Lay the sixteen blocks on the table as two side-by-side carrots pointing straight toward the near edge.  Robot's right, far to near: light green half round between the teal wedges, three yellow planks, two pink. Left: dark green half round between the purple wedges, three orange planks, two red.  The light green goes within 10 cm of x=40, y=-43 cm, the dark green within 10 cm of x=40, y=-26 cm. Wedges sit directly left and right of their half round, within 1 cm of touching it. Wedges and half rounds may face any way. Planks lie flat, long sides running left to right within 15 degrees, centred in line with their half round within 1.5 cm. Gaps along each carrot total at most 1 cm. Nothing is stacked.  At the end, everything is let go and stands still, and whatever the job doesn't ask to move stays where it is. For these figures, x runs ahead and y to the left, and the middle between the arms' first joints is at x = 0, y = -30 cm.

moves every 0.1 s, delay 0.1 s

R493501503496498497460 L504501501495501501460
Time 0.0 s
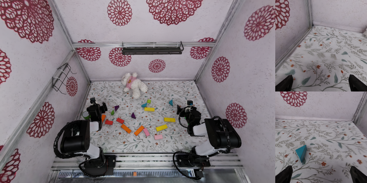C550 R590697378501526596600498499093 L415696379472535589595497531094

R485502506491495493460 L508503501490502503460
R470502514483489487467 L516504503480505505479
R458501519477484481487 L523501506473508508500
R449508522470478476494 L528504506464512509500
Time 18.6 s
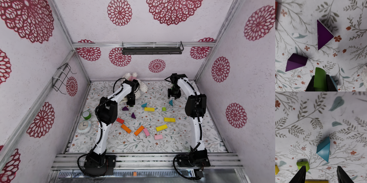C550 R572705399499600502599501488050 L486704380501600501499499600017

R501526500 L501526501
R501538500 L501536502501500500504
R500545499498500499500 L503537505
R499537503 L501531508504500499490
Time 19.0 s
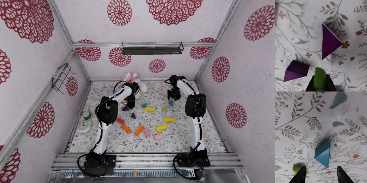C550 R572712398500600500599500488050 L485711378500600499499501600017

R499528506 L498525508504500499490
R498516505 L499513509504500499504
R498509504 L500506509504500499500
R499505502 L501502507504500499490
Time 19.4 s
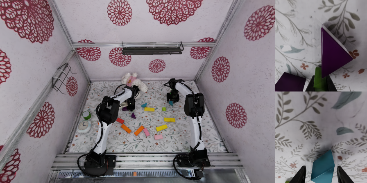C550 R572719398500600500599500488050 L485718378500600499499501600017

R499505500 L500502505
R499505499 L499502503502500500504
R499505498 L499501503
R499504498 L499500503502500500490
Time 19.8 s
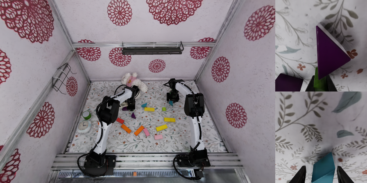C550 R572720399500600501599500488050 L485719379501600501499499600017

R499502499 L498500502
R499500500500499500471 L498499501501500500514
R499499500500500500471 L498499501501500500514
R499499500500500500485 L498498501501500500511
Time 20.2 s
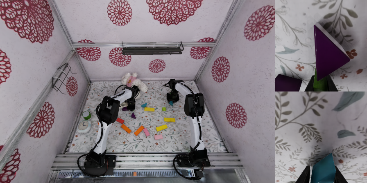C550 R572721399500600500599500488033 L485720379501600501499499600024

R499499500500500500494 L499496502
R500499500500500500493 L499495503
R500499500500500500493 L499495502
R500484500500500500504 L500480502
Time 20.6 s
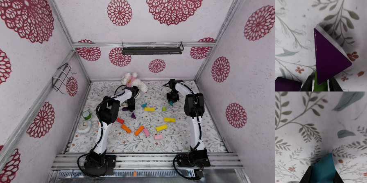C550 R572721399500600500599500488029 L485720379501600501499499600029

R500469500 L501465501
R500450501504500501490 L501447501
R500438501507500501490 L500434499
R499449494505506501504 L499448493499505501524
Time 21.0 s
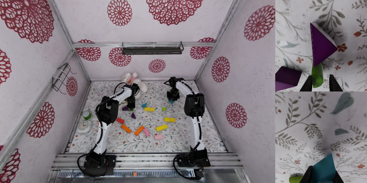C550 R572715400500600501599500488029 L486712382502600503499497600029

R499455492505512501500 L498468486497510502524
R498467489504525502500 L498490477495521503513
R498478485502536502490 L501499474496530503500
R498486480500548503490 L503500472498539502500
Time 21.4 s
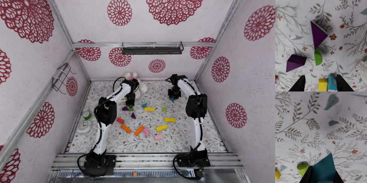C550 R572706398500600503597501474029 L485702380502600503510497599053

R496488479501556503504 L507498473500545500500
R494487481502560502500 L511496477502549499500
R493485483504562502500 L513498479502551498500
R492486485505563502490 L512500479502552499500
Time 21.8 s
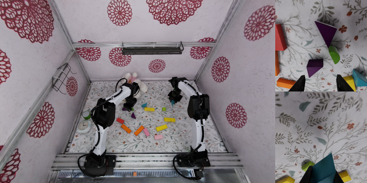C550 R573708390501600498572497430029 L484703371501600499549500587053

R493488483504564501490 L512502479502553499500
R493489486504557501504 L511502482502546498500
R493490489504549501500 L510501487502540498500
R495489495504533501500 L509499494502526498500
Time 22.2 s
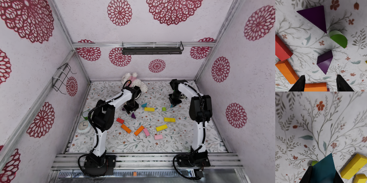C550 R573708385502600496523496403029 L485704364501600498583501556053

R496488499504520502490 L508498498502516498500
R496487501504511502490 L507498499502509498500
R497486500504506502504 L506498499502505498500
R497487499504503501500 L506497498502503498500
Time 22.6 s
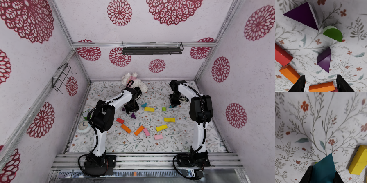C550 R572709384502600497502497400029 L486705363501600498591500542053

R497486499503502501500 L506496499502502498500
R497487500503501501490 L506496499
R497492500 L504498500
R498497499500499501504
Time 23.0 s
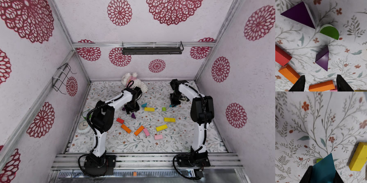C550 R572706384501600500499500400029 L487704363502600500592498540053

hold
hold
R500500499499499500490
hold
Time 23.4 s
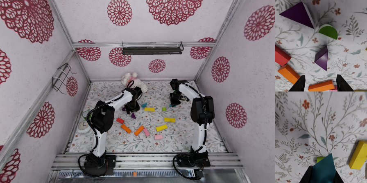C550 R571705384500600500499500400029 L487704363502600501592497539053

R501500500500500500504
hold
hold
R500500501500500500490
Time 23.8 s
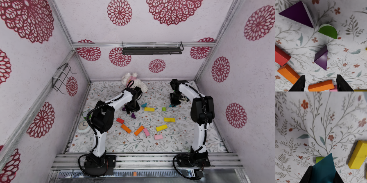C550 R572705384500600500499500400029 L487704363503600500592497539053

R500513501 L500514500
R500525501501500499504 L500527500499501501500
R500537501 L500537501
R500543501 L502541503
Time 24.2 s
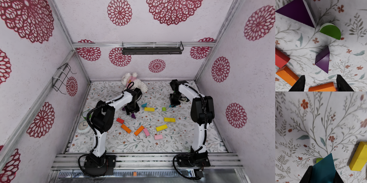C550 R572708383500600500499500400029 L487707362503600500592498539053

R496537504501500499490 L502538504
R493534506 L502534504
R494528504500500499504 L502522505
R497523501 L502514504
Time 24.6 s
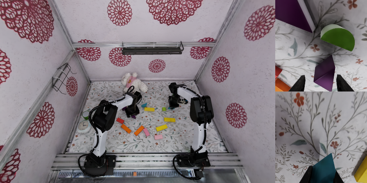C550 R570715384500600502501502400029 L487716362503600500592498539053

R501518499 L501510502
R502516498498501499490 L500510500
R502516497497501499490 L499510499
R502515497497501499504 L499510499
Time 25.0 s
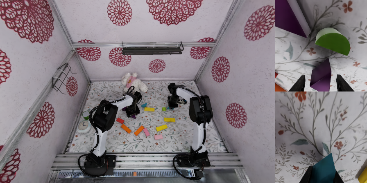C550 R569717385499600503501503400029 L487717363504600501592496539053

R502510498 L499509499
R502504499 L499506499
R501499500500501499514 L500502500500500501468
R501499501501500499513 L500500500500500500468
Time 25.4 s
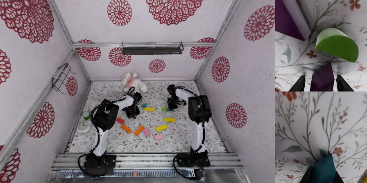C550 R570721384500600500500500400030 L487719363502600499592498539046

R501499500500500499509 L500499501501500500483
L499499501500500500493
L499499501500500500493
L499499500500500500493
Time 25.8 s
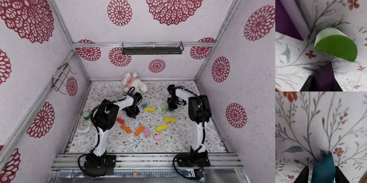C550 R570721384500600500500500400041 L487719363502600500592498539029

R500484500 L499485500
R500469500 L499469500
R500449500 L499450500
R500435501 L500434502
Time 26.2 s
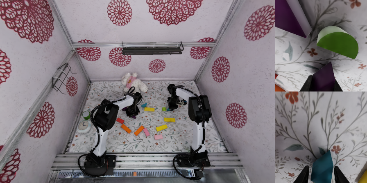C550 R570718384501600499500499400041 L487717363502600498592499539029

R496444490501494500540 L500443502502506499490
R493457478501488500540 L499459501501513500490
R485475459499475500524 L500479502500528501490
R477486448498464500500 L502490507500540501490
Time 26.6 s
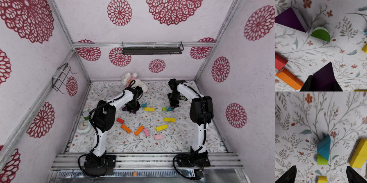C550 R568704383501600501505501400081 L489704365503600501595497532029

R470493440499453500500 L506495514501553501490
R466493440502446501500 L508499518502561501490
R464493442504442503500 L509500519502566502490
R463494444505441504500 L509499520503569502490
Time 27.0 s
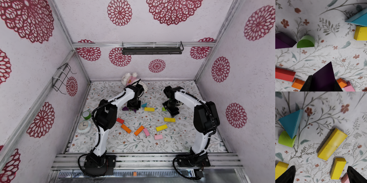C550 R559704361503600496548495412083 L491703370503600500599497484029

R463495445505441504500 L509498521503570502490
R462497444504441504500 L509498521503571502490
R462498444503441504500 L509498520503571502490
R462499443503441504500 L510499520503572502490
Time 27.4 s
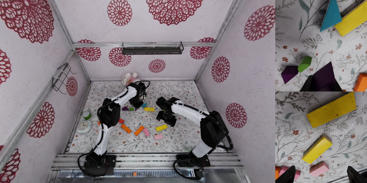C550 R547705339503600498589496455083 L495704378502600501567499426029

R468500452502450504500 L508499516503563502490
R473500460502458504500 L507499513502554502490
R483498480502474505500 L503498507501536501490
R490496493502486505500 L502497504501522500490
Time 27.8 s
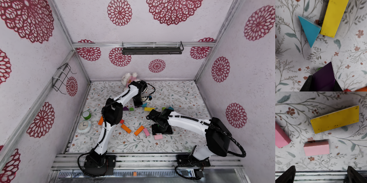C550 R537706321504600499600496505083 L498705383501600503515503401029

R495495500502494505500 L501497501500511500490
R495494501502496504500 L500497501500505499490
R496495501501497504500 L501496501
R497495501501498504500 L501496501
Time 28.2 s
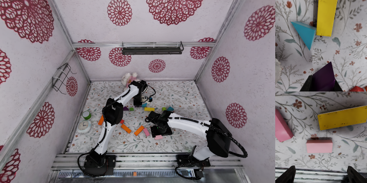C550 R536706320503600500599497512083 L498705384500600503501503400029

R497495501501499503500 L501496501
R497497500 L501497501
R498499499
hold
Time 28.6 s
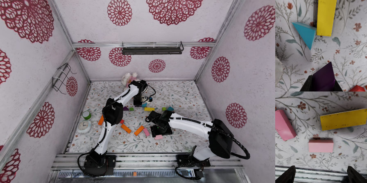C550 R535705320500600502599499514083 L498704384501600504500504400029

hold
hold
hold
hold
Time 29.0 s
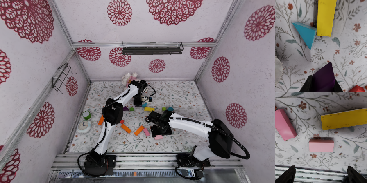C550 R535705320500600501599500514083 L498704384502600503500503400029

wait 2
R500514501 L499513501498499501490
R499528502 L498525502497498502490
R500540502 L498536501496498503490
R499546502 L498541501496498503490
